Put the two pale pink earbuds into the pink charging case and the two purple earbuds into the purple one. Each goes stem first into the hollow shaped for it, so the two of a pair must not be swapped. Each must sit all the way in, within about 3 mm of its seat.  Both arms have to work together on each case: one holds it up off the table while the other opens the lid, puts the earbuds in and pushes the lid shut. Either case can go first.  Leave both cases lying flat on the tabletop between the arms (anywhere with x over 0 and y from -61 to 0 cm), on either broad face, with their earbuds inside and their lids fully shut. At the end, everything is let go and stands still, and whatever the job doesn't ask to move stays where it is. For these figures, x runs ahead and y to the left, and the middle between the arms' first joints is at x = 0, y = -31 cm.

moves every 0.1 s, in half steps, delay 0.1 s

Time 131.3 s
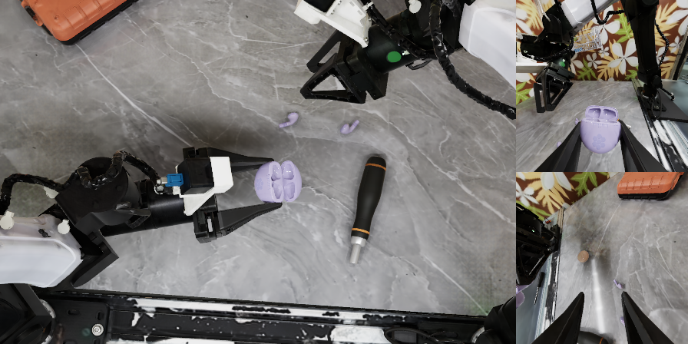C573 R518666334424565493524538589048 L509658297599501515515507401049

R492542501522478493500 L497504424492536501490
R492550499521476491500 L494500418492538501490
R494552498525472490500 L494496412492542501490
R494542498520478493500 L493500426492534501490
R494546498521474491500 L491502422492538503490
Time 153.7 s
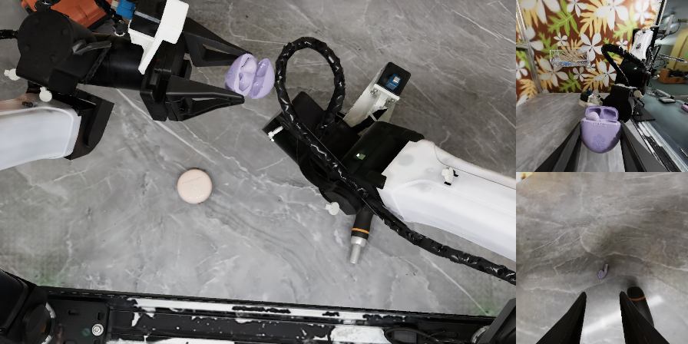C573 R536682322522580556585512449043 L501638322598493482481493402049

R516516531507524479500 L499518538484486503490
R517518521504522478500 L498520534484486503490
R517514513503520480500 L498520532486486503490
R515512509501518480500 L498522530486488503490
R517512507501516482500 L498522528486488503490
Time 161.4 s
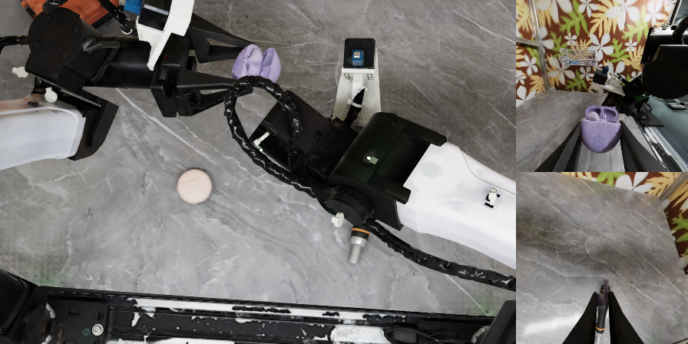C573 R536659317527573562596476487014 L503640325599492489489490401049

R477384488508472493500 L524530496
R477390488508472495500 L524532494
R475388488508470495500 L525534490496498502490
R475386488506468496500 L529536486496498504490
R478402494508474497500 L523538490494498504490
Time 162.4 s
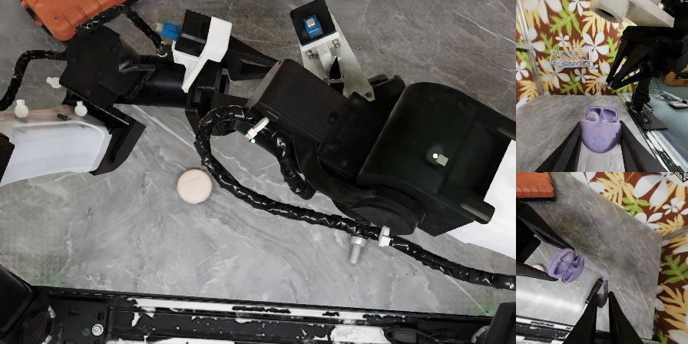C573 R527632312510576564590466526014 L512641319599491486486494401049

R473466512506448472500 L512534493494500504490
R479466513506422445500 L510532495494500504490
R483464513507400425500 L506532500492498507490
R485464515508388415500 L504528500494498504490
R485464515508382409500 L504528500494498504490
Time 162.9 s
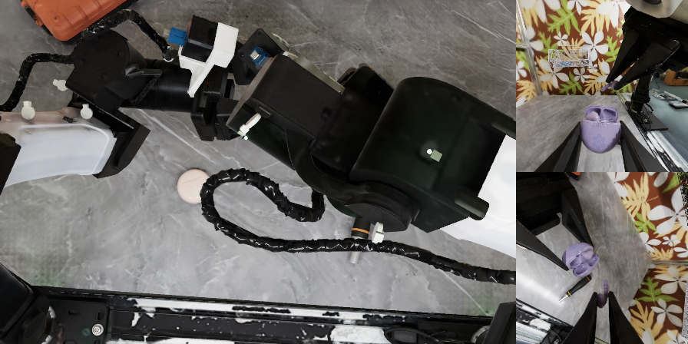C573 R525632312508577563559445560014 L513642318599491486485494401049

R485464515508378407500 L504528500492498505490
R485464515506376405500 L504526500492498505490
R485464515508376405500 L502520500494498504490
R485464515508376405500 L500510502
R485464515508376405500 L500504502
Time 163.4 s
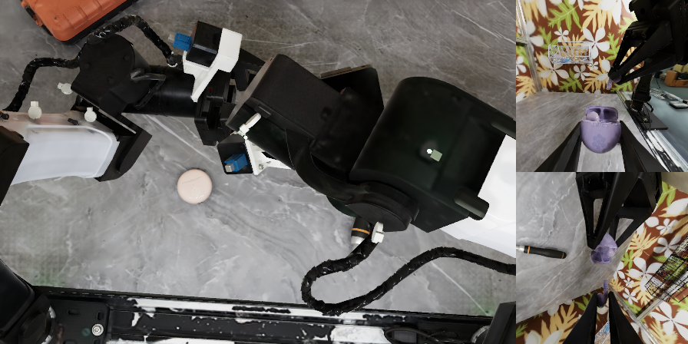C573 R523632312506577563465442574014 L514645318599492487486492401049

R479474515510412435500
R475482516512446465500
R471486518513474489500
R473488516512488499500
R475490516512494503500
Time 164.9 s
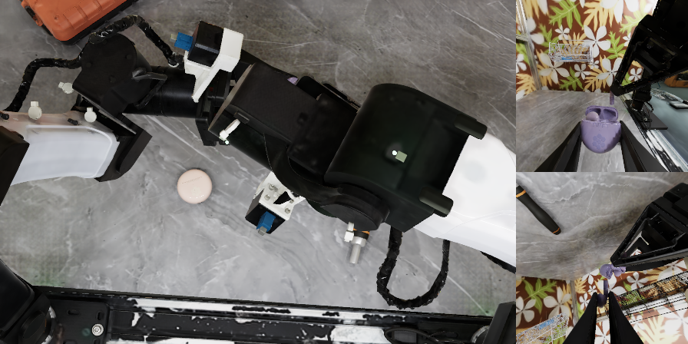C573 R519636313504577563418467546014 L514646318599493487487490401049

R489478511513502509500
R495482508510502505500
R498486506508502503500
R502488504
R504492502
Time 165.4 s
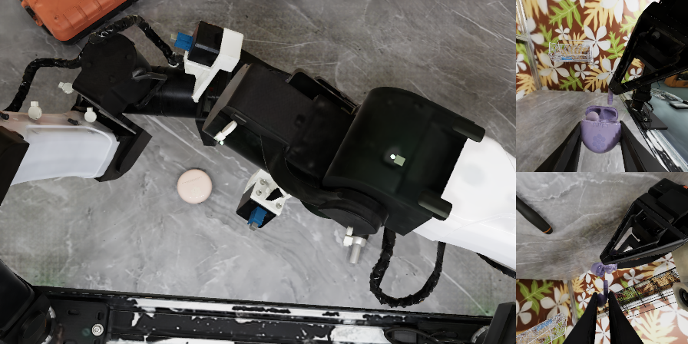C573 R517635314502575567419462545014 L514646318599493487487490401049

R504494500
R504494498
R504496498
hold
hold
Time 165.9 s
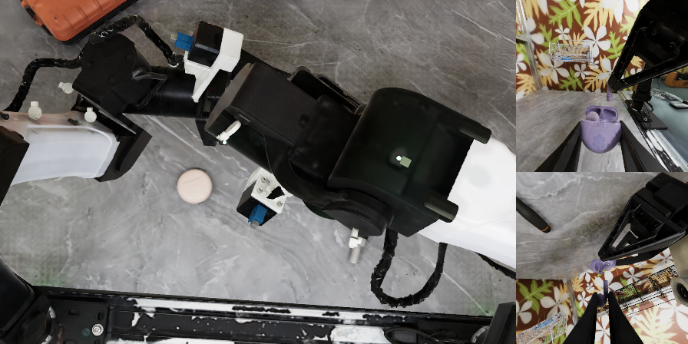C573 R517633314502573568419461544014 L514646318599493487487490401049

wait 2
R496510500496506504500
R492516501494512506500
R490520503493514509500
R486524503492510507500
R484526503492506503500
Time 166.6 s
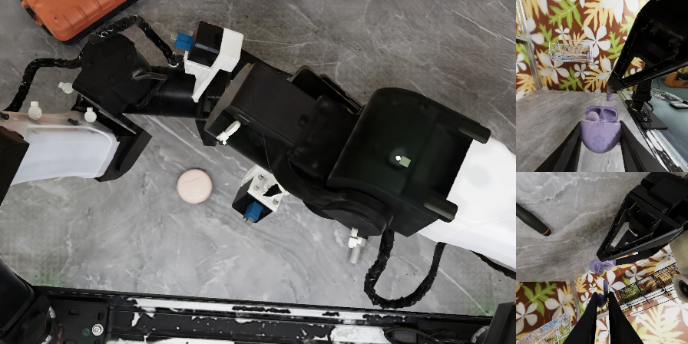C573 R517634315502574568423458548014 L514646318599493487487490401049

R484524503494504502500
R482524503
R482522503
R484522501
R486520501
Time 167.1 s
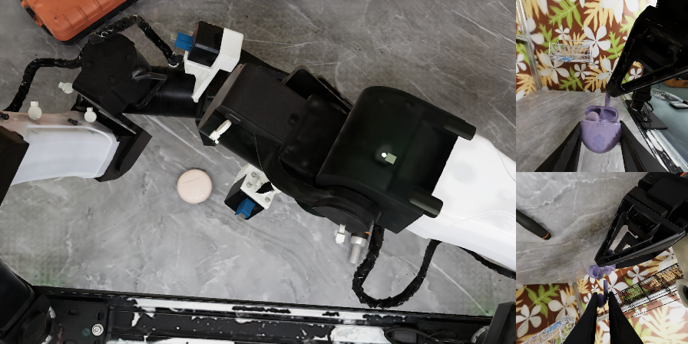C573 R516635315503574567425457551014 L514646318599493487487491401049

R488520501494498498500
R488520501494498498500
R488520501494498498500
R490516501
R494510498
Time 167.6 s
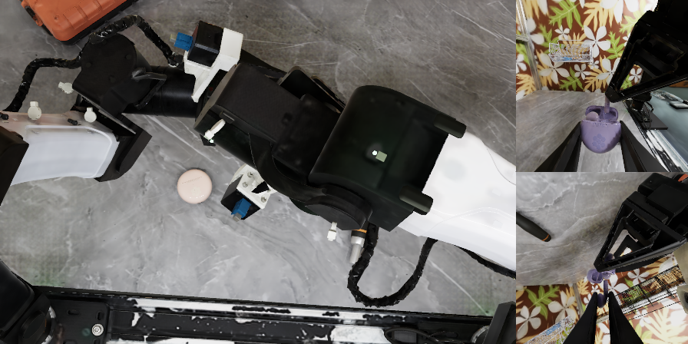C573 R515636315503575567425458551014 L514646318599493487487491401049

R498504498
hold
hold
hold
R500502502502494500500
R500504502506490500500
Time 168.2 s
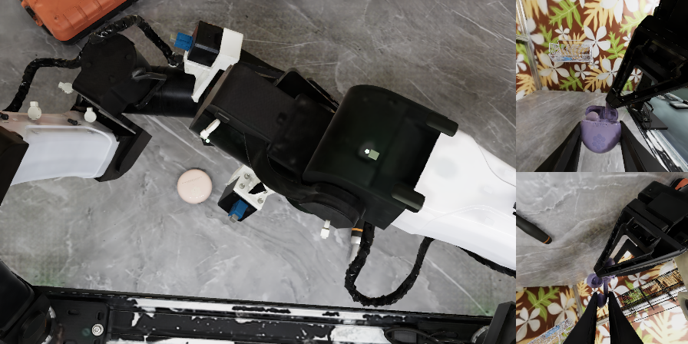C573 R514638315503576565425458551014 L514646318599493487487491401049

R498506502506490500500
R498494502506492504500
R496492500504496504500
R494496502
R492498503505498510500
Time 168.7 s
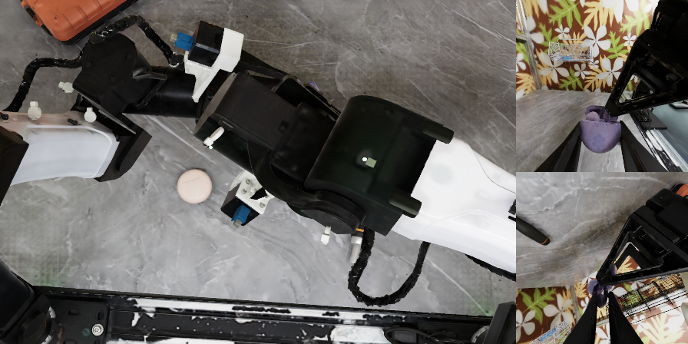C573 R514641315501575566423459548014 L514646318599493487487490401049

R490500505505498514500
R488502505506498522500
R488502507506498524500
R490500507506498524500 L500496498
R490500505504498522500 L500496498
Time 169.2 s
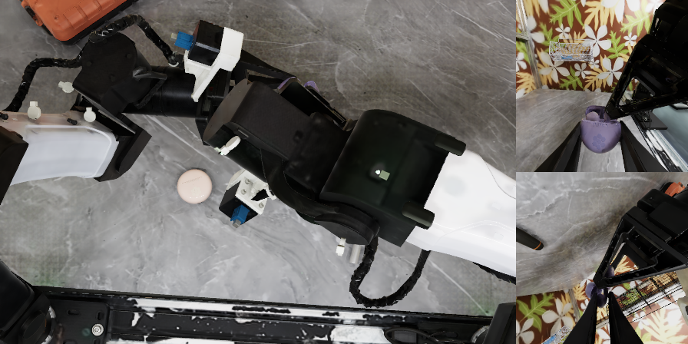C573 R513641316495572569426451546014 L514646318599494488487489401049

R488502501501498516500
R488504499499496510500 L500496498
R488504499499496508500
R490504501498496506500
R488504501496496506500
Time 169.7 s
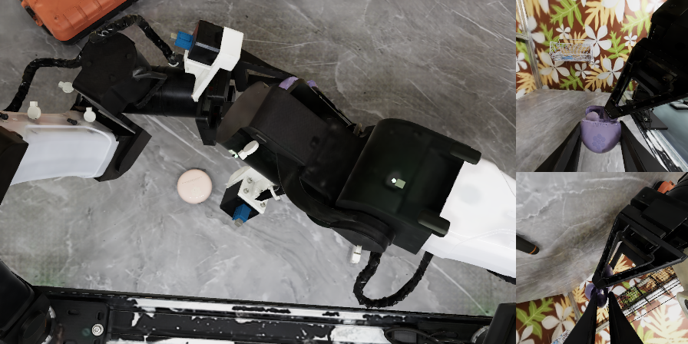C573 R513641316492570571429446545014 L514646318599493488487490401049

R490504501496496506500
R490504499496496504500
R496506498
L502506500
L502506500
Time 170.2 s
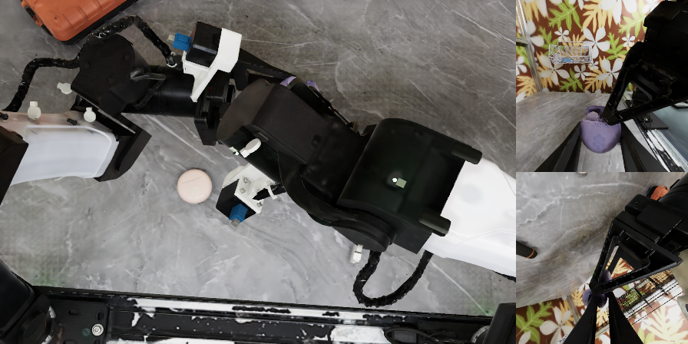C573 R512641316489571570430444545014 L514645318599492487487492401049

L500506500
L500506500
L502504500
L502504500
L500504500
L500504500
hold
R500500500500500500514
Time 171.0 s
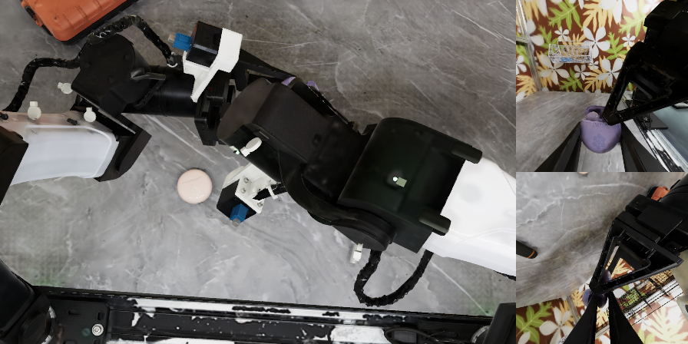C573 R512641316489571570430444545014 L514645318599493487486492401049

R500500500500500500507
R502496500
R506494498
R510484497
R516474497
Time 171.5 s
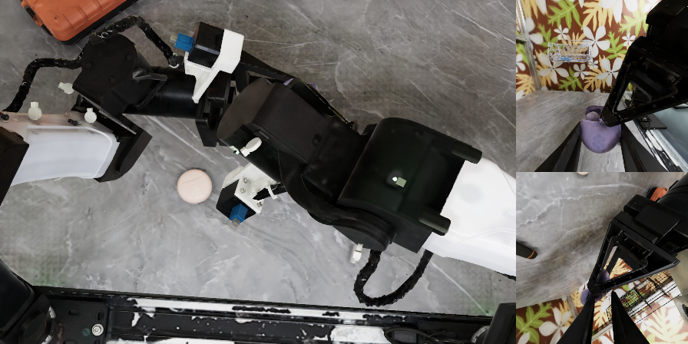C573 R512641316488571570430444545021 L514646318599493487486491401049

R526470500507504510508
R538468501511506517508
R548468503516508525512
R554470504518510523508 L498500504
R553476508515512515505 L496500506
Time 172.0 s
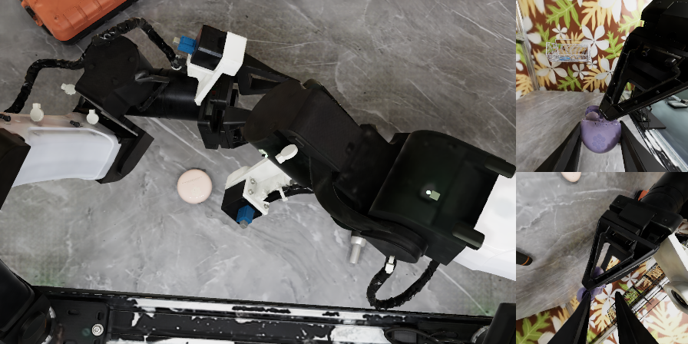C573 R513639316479566572438434542033 L515646317599493486485490402049

R547490509513512509508 L496498506
R537498509513510511508 L496498504
R525484512517508519500
R519464515524508526507 L502506500
R513454517526508532507 L502506500
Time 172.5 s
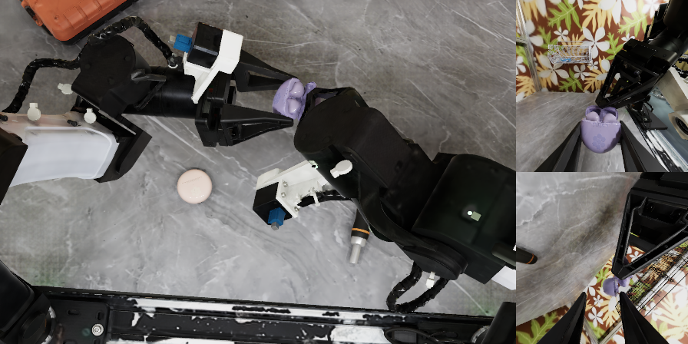C573 R521643316479564574442431543044 L514645317599492487486492401049

R509456517526508532500 L502506500
R505458516520508525500 L502506500
R499456514517506519500 L502506500
R497454512515504517500 L502506500
R501460510513504513500 L502506500
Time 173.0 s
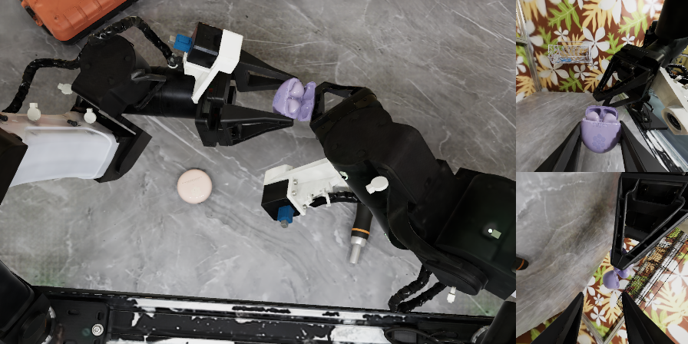C573 R523642317475556579450423539049 L514645317599492487486492401049

R503462508511504511500 L502506500
R505464508511506511500 L502504500
R505466508509504509500 L502506500
R505474508509504507500 L500504500
R502484506504504504500 L500504502
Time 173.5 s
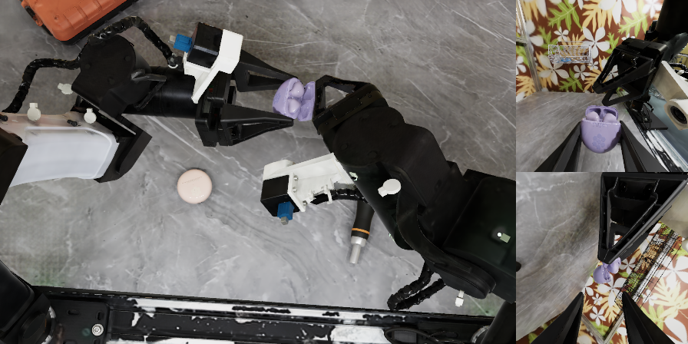C573 R522639317473552581454419537049 L514645318599492487486492401049

R500490504 L500504502
R500494502
R500496502
R498496500
R498496500
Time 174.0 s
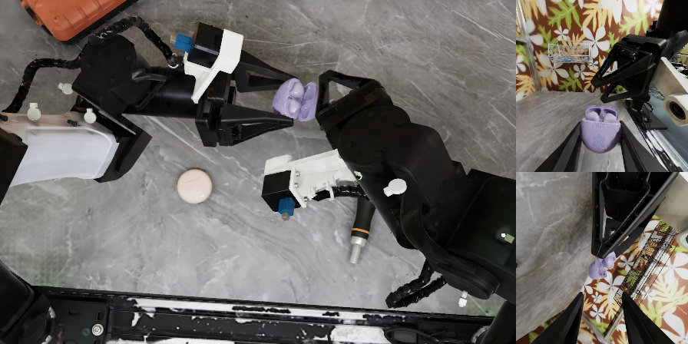C573 R523638318474551582455418536049 L514645318599493487486491401049

hold
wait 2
R500504498
R500504500
R500504500
R492512501495504492500 L500498500502500500506
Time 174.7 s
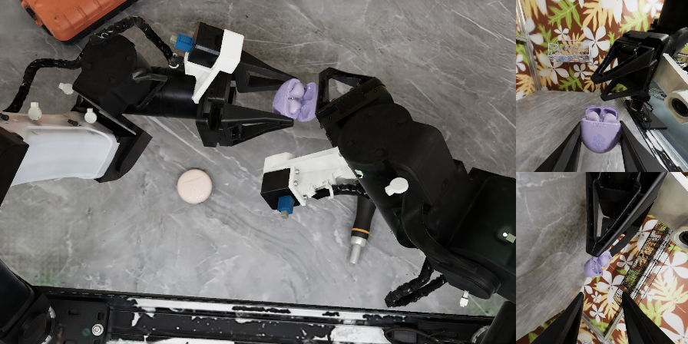C573 R523637318473550582456418536049 L514646318599493487486491401049

R482520499493506486500 L500500500
R472526504493506486500
R468532502495502490500
R472524504
R470510504
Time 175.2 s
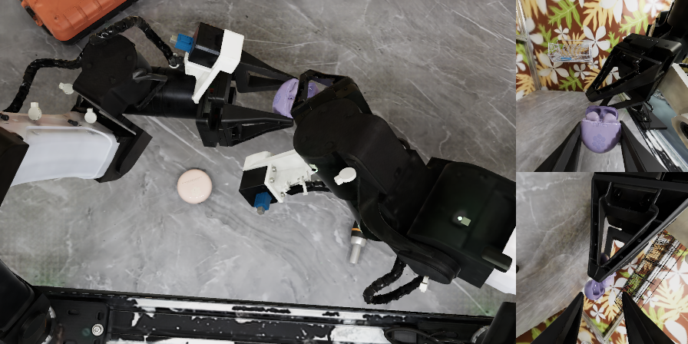C573 R518642319479555581451423540049 L514646318599493487486491401049

R474496504
R478488504
R488484503
R492484503
R492484501
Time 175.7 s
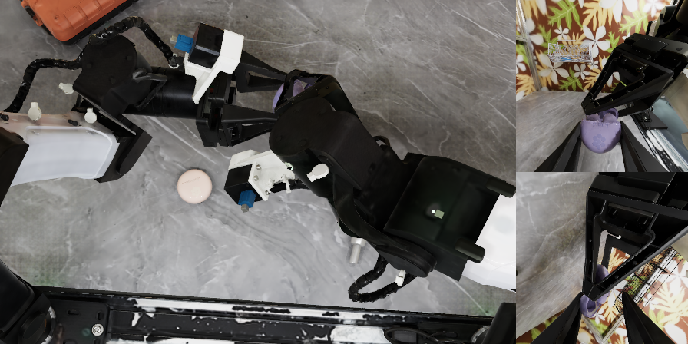C573 R515642320480556581451423541050 L514646318599493487486491401049

R492482501
R492478501
R490474501
R488472503504500506500
R488472503504500506500
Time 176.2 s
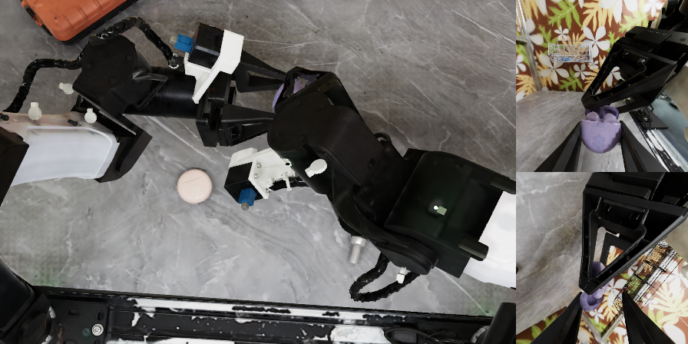C573 R515640320481556580450424541050 L514646318599493487487491401049

R486474501
R488478501
R492484499
R494486498
R502486496
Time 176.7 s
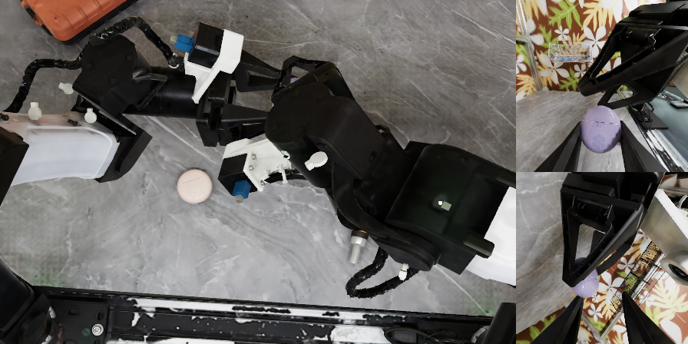C573 R514636321480555581452422540050 L514646318599493487487491401049

R506488494
R510486493
R514484493
R514484493
R510484493
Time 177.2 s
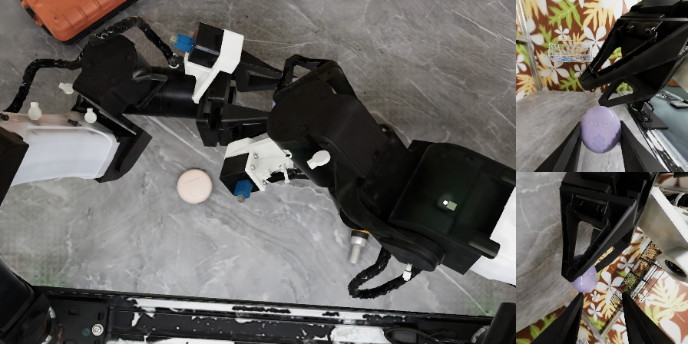C573 R515635320480555581452422541050 L514646318599493487487491401049

R506488496
R506492496
R506494496
R504494496
R504494496
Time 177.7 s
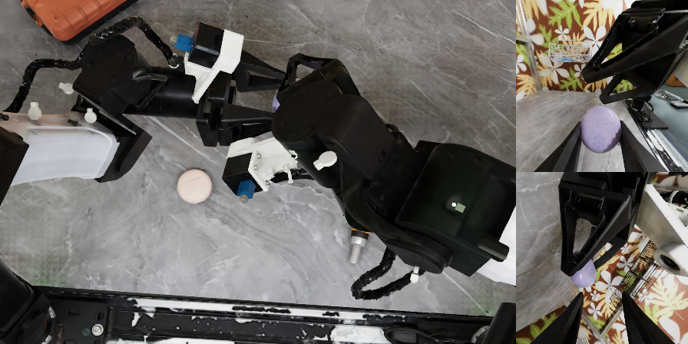C573 R515634320480554581452422540050 L514646318599493487487491401049

R502498498
hold
hold
hold
hold
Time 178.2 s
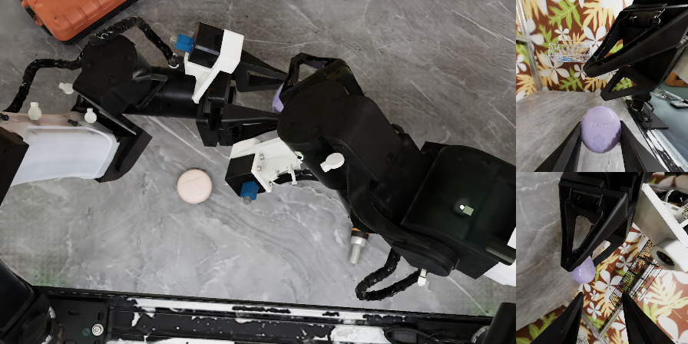C573 R516633320479554582452422539050 L514646318599493487487491401049

hold
R506492498 L498516502496496506490
R514480497502498500500 L496536504495490514490
R516476495 L494564504496486526490
R516472497 L492586503496482534490
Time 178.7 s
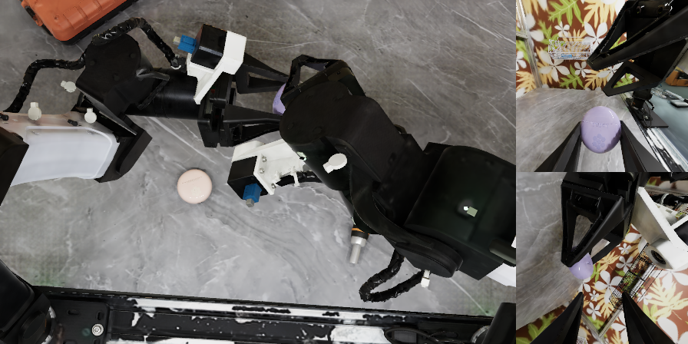C573 R516632319478554581451422539050 L514649318599496489488490401049

R510478499502498502500 L492576503498484532490
R506486502 L490588501500484536490
R506490502502500502500 L492596495503486542490
R504492502 L491576489504490536490
R504492502 L491578487507492540490
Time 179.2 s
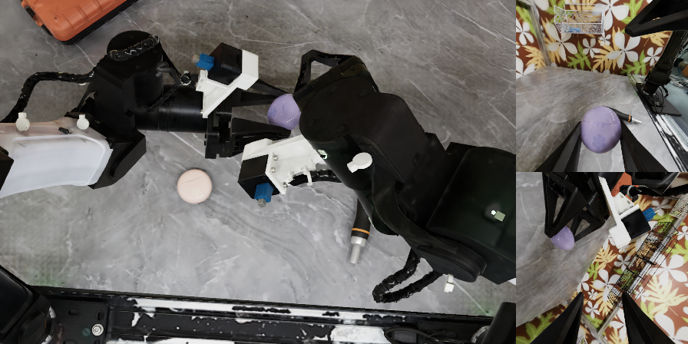C573 R518629319477553582451421538050 L513663320599517498501488401049

R502494502 L489584489507492544490
R502496502 L491590491509492549490
L491590493510494553490
R502498502498502500500 L492580497512496553490
R502498502 L490576499512498555490
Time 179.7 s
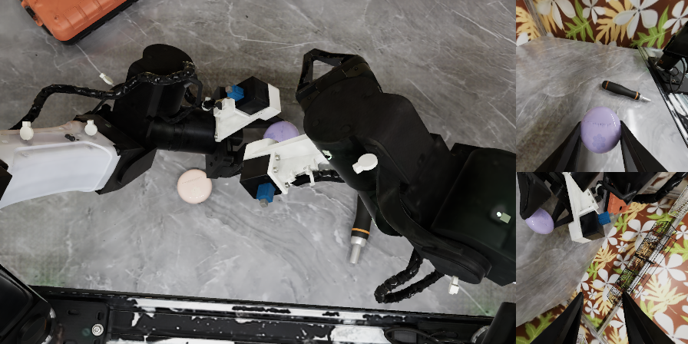C573 R519629319477553582452421537050 L512677318591541502507491401049

R502496502 L486576497510500555490
R500498500498502500500 L484578495506502558490
L486570495504504554490
R500502500496502498500 L487560493501504550490
R498502502 L494542494503504538490
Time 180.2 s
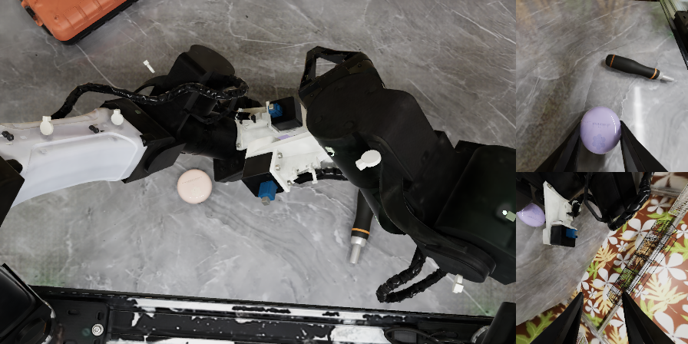C573 R519627319478553582452421538050 L512689318573568505507501400049

R496504502 L498528496502504528490
R498506500 L496532496501504518490
R500504500 L496538494499502512490
L495540492499502508490
L497536492
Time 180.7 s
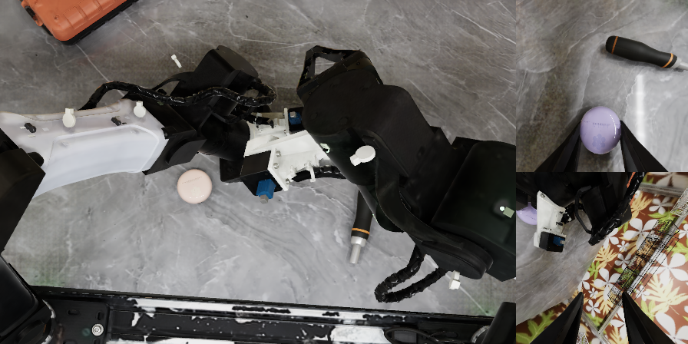C573 R519628319478554581452422539050 L511694319563578505505503400049

L500526494
L500522494
L499518492
L497518490
L495516490498502502514
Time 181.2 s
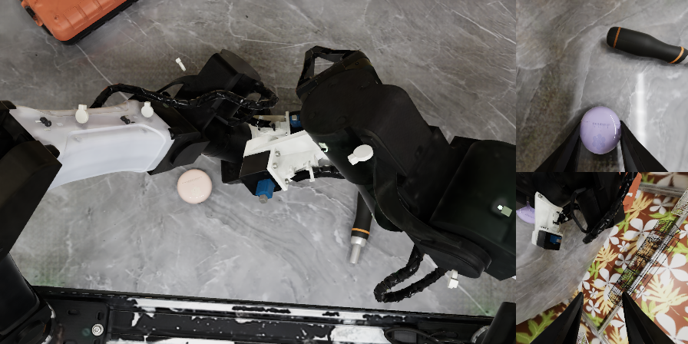C573 R519628319479555581451422540050 L512696319562578505505503400049

L495516488498502502513
L495516488498502502510
L495518488
L495516488
L497510492
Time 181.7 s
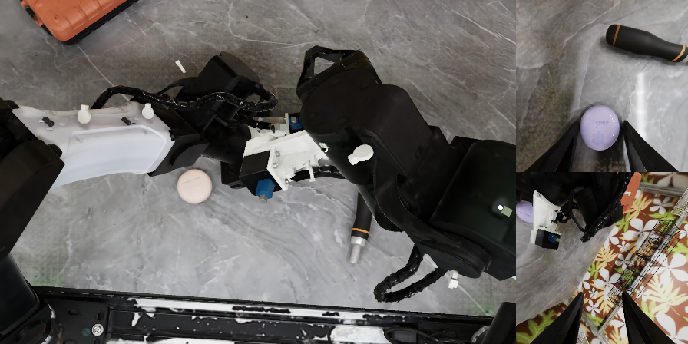C573 R519628319478555581451422540050 L511698318562578505504503400061

L500492496
L498478496
L498458498498500500505
L498440498498500500505
L502436500
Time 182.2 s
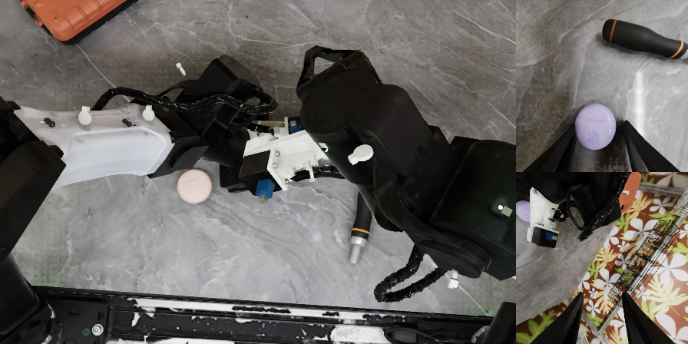C573 R519628319478555581451422540050 L511698317561579504504502400064

L506430506
L504436504
L502442502
L504444502
L504448504
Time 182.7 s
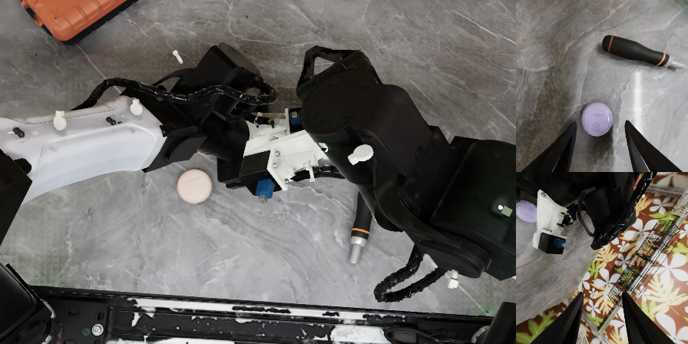C573 R519628319478555581451422540050 L510691317561579504504501400065

L504450504
L504450504
L506448504
L508444505504500496500
L506450506504500496500
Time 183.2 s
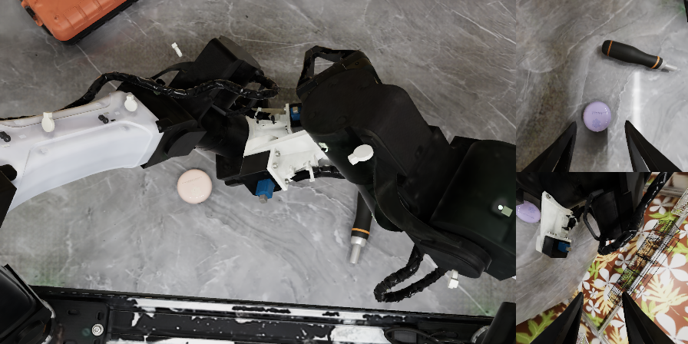C573 R519628319478555581451422540050 L510688317560580503504501400065

L506456504504500496500
L504464504504500496500
L504466504504500496500
L506464506504500494500
L506464506504500494500
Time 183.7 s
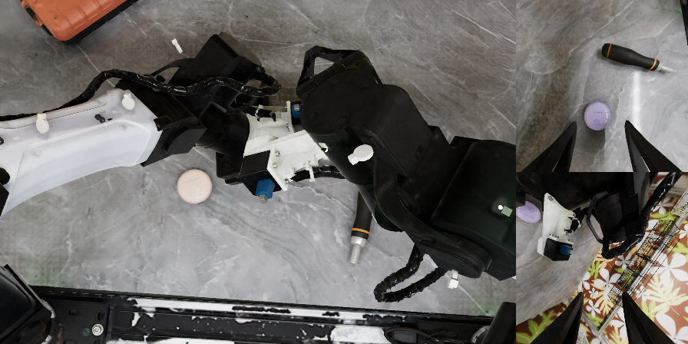C573 R519628319478555581451422540050 L510686317560580503504501400065

L506468506504500494500
L504478504
L502492500
hold
hold
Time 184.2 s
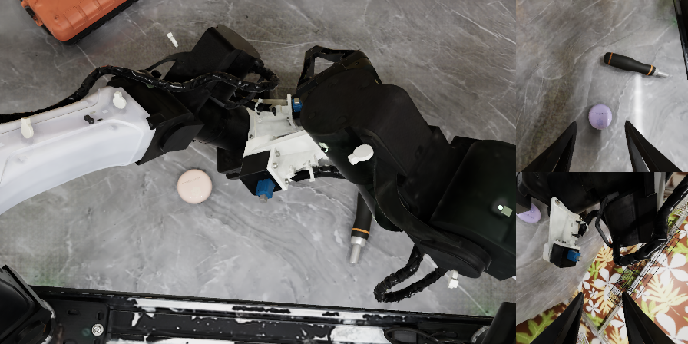C573 R519628319478555581451422540050 L511682318562578505504503400065

hold
hold
hold
hold
hold
